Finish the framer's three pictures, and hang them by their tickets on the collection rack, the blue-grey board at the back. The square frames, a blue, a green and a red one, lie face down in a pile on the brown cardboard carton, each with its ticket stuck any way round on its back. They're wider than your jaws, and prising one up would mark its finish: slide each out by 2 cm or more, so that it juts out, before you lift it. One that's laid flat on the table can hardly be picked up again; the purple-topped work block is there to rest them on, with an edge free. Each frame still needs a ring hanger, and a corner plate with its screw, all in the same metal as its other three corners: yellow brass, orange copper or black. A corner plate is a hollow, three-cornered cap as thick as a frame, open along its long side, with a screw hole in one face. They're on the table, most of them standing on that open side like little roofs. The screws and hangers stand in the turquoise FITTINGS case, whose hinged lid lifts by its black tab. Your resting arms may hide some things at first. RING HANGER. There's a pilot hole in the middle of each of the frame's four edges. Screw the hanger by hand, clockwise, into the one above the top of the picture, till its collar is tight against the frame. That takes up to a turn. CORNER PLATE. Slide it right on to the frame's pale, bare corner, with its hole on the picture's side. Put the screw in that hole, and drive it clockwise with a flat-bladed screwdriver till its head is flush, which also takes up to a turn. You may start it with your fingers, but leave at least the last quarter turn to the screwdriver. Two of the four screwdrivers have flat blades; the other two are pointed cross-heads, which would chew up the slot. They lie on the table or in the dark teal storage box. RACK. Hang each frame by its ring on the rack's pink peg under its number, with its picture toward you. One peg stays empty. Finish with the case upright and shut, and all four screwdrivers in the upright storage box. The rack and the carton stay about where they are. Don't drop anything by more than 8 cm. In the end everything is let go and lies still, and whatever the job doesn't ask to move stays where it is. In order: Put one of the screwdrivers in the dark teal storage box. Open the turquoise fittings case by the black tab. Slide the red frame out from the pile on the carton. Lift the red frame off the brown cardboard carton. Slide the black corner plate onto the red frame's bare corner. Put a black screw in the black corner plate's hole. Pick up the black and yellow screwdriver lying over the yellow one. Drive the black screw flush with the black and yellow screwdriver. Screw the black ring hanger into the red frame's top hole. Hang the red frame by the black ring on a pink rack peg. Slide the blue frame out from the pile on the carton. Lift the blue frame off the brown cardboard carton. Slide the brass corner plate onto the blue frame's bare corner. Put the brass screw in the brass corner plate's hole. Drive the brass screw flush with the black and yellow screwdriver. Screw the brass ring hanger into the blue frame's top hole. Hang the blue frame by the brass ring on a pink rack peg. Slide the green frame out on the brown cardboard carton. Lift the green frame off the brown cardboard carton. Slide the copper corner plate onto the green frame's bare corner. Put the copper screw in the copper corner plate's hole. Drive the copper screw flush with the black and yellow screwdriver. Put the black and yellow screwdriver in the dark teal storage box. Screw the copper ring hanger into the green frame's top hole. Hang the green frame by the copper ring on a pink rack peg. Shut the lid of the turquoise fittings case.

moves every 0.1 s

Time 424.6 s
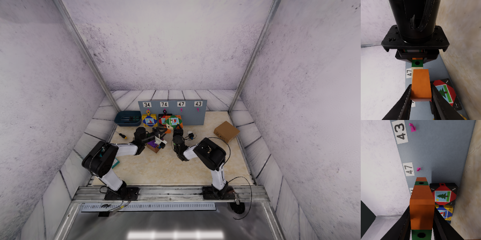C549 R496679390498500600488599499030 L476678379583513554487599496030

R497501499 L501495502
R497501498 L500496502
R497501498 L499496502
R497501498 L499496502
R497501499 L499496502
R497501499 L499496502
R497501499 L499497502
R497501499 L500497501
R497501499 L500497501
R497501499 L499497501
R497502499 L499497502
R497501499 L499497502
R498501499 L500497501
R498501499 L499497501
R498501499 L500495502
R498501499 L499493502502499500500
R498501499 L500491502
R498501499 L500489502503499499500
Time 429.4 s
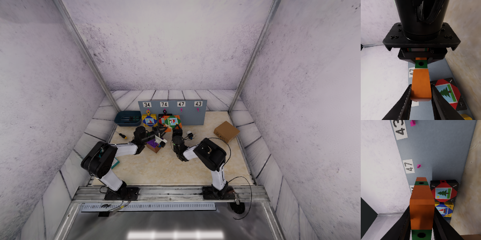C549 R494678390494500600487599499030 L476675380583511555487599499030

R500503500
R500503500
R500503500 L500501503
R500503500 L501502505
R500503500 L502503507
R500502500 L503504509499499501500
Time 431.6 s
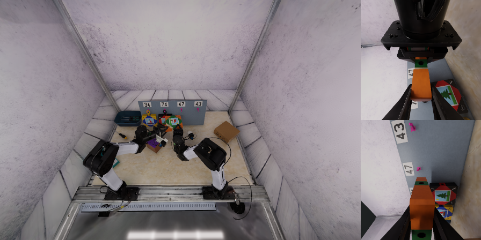C549 R496679390497501600487599499030 L478676382583512554487599498030

R498500499
R498500499
R498500499
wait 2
L502501503
L504502506499501500500
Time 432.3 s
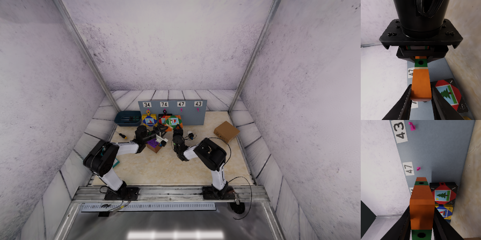C549 R496679390497501600488599499030 L478676383583512555487599498030

L505502508
L504501505
L505501503
L505501504498502500500
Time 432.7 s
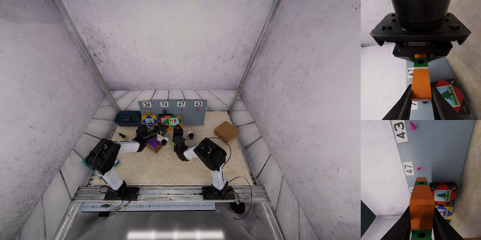C549 R496679390497501600488599499030 L479676385583512555487599498030

L507501506
R497500500 L506501507
R495500499 L504501505
R494500498 L502501504
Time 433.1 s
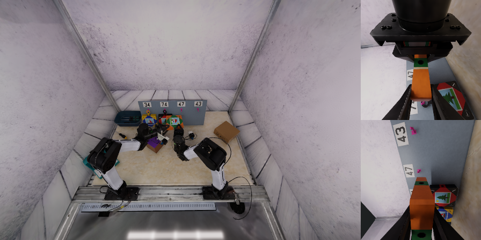C549 R497679391499501600488599499030 L480676386584512552487599498030

R493500498 L501501503
R494500498 L501500503
R494500499 L501500504
R494500499 L501501503
R494500499 L500500503
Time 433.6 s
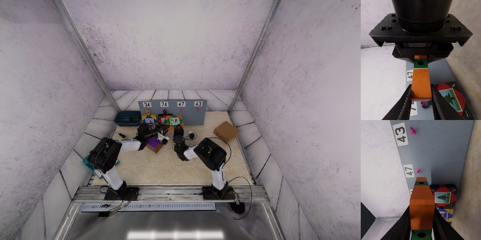C549 R497679391499501600488599499030 L481676386584513552486599497030

R494499499 L499500503
R494499499 L499500503
R494499499 L499499503
R494499499 L499499503
R494499499 L499499502
R494499499 L498499502
R494499499 L498499503499498499517
R494499499 L498499502499498499517
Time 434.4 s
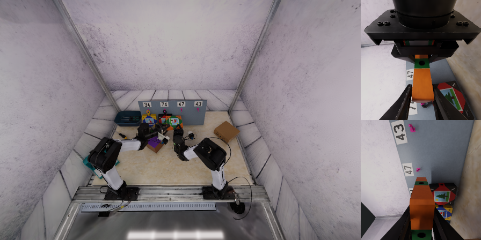C549 R496679390496502600488599498030 L480676387583513554487599497040

R497498499 L499500500499500499512
R505497503 L501503495
R506496503 L502503494500504500500
R506497503 L502503493500504500500
R506497503 L502503494500503500500
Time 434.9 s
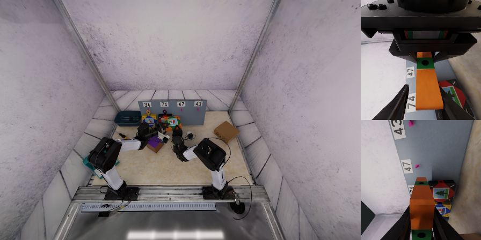C549 R494680389494502600488599497030 L480675388582513556487599496046

R506497503 L502503494
R506497503 L502503495
R505497503 L501503495
R505498502 L501504495
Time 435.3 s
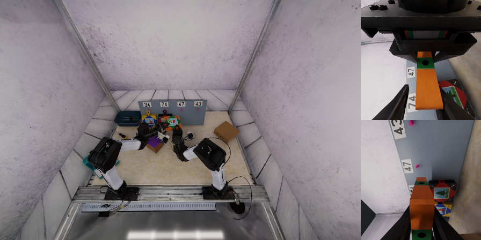C549 R494679389494501600488599498030 L480675388582512556488599497046

R505498502 L502504495
R505498502 L502504495
R505498501 L502504496
R504498501 L501504497
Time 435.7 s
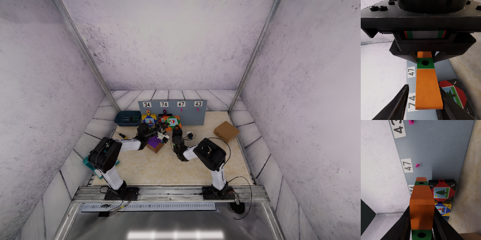C549 R494679389493501600488599498030 L479675388582511556488599498046

R504498501 L501504497
R503498501 L501504497
R503498501 L501504497
R503498501 L501504498
R503498501 L500503499
R503498501 L500503499
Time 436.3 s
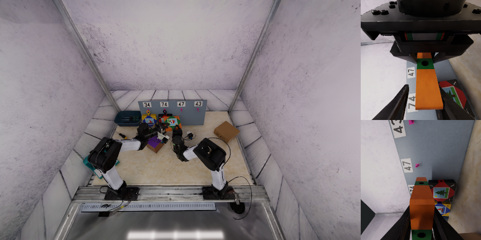C549 R494680389493502600489599498030 L480675387583512555488599498046

R503498501 L500503499
R502498501 L500502499
R502498500 L500502500
R501497500 L499502501
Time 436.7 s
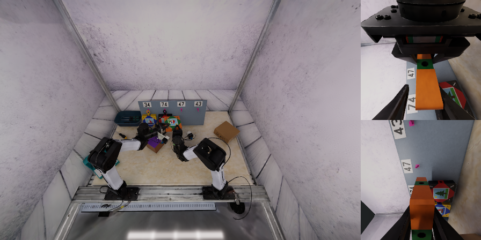C549 R494680389494502600489599497030 L480675387583512554488599497046

R501497500 L499502501
R500497500 L499501502
R500497500 L499501502
R500497500 L499501502
R500497500 L499501502
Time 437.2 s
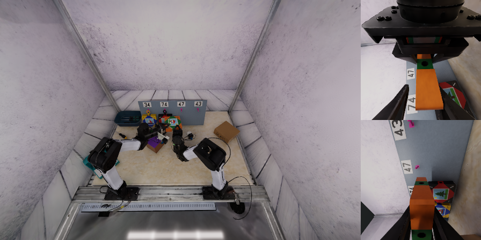C549 R495680390495502600489599497030 L480676387584512554488599497046

R499497500 L499501502
R499497500 L499501502
R499497500 L491500496499500501500
R499497500 L484499489
R499497500 L478499483
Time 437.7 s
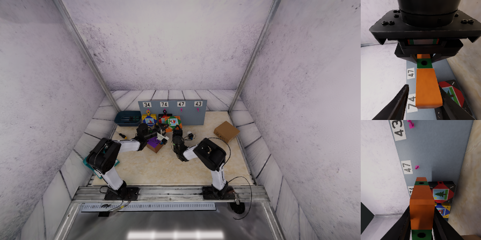C549 R495680390496502600489599497030 L478675385583512554487599497046

R499497500 L475498481499502501500
R498497500 L472506486495500502500
R498497500 L469514491491497503500
R498497500 L465525496485493505500
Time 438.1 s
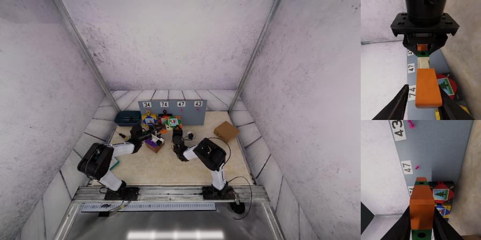C549 R495680390496502600489599497030 L469675382581515556486599494046

R498497500 L463532500481490506500
R498497500 L452539499475485507500
R499497500 L441545497469480508500
R499497500 L426545490466475508500
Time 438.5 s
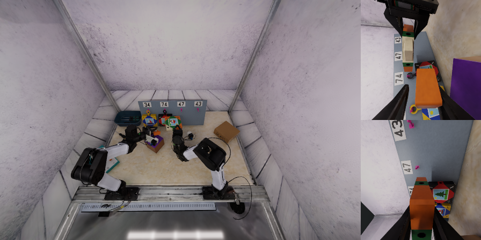C549 R495680390496502600489599497030 L454682383570531564483595473046

R499498500 L418542484464472507500
R499498500 L415537472463470506478
L416534464463470504478
L420528455464469502487
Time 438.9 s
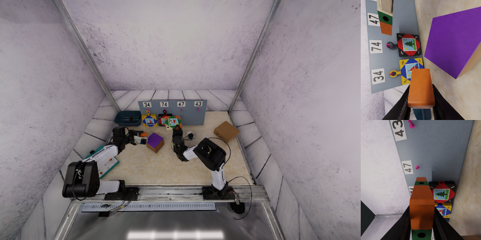C549 R495679390496501600488599498030 L426688378545554571490582444029

L423522450465468500495
L427515445467467500495
L430511441468467499495
L433511435469466499505
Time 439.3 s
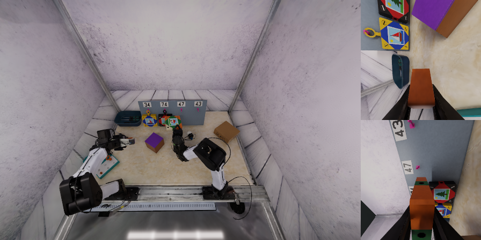C549 R495679390496501600488599498030 L400689365519572567512565425030

L436512432468465498500
L441514428468464497500
L444514426467464497500
L450517421466464495500
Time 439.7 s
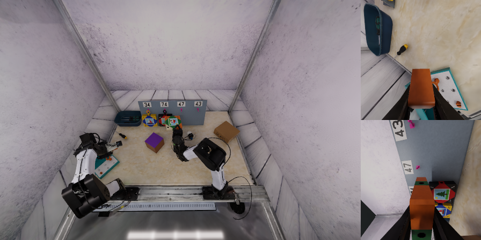C549 R495679390496501600488599498030 L378691347495587548542546422030

L456519419465464493500
L466523421466467489500
L475524424468469487500
L482527443477476489500
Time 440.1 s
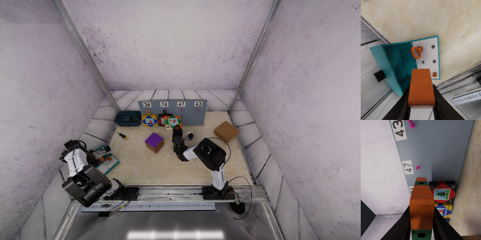C549 R495679390496501600488599498030 L362696325488598518570522432030

L487529460485482492500
L500532475490490492500
L511535481492494490500
L513526488494497491500
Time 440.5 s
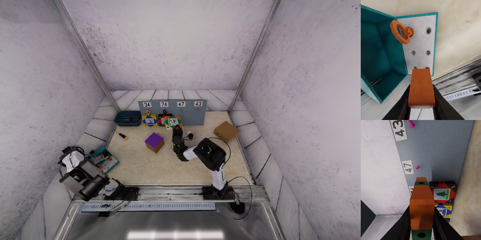C549 R495679390496501600488599498030 L361705318492599508577511438030

L509516492496497494500
L506508494497497496500
L506507494497498495500
L508507493497498494500
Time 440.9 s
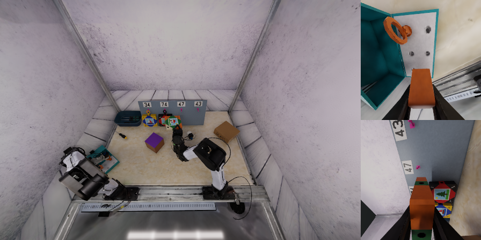C549 R495679390496501600488599498030 L360706318491599507578511438030

L509507493497498494500
L509505493497498495500
L508504494498498495500
L506502496498499496500
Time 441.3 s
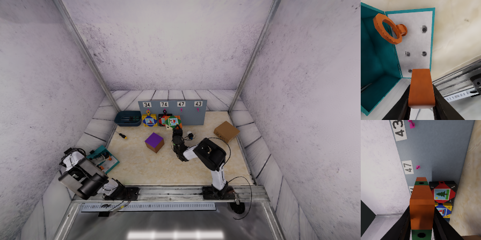C549 R495679390496501600488599498030 L362708317495600505579507439030

L504501498
L503500500
hold
hold
